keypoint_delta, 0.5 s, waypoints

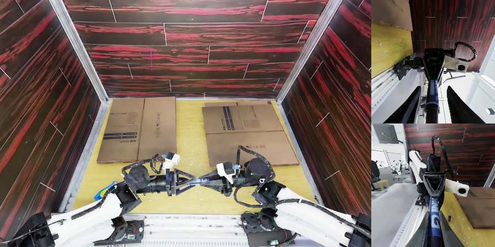R 58 633 229, -100 1 -7, -7 1 100, 18. L 19 634 229, 100 0 6, 0 -100 0, 49. Camera 874, 0 79 61, 100 1 0

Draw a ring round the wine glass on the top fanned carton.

R500498501499500517502499482 L443502495500495501500504501
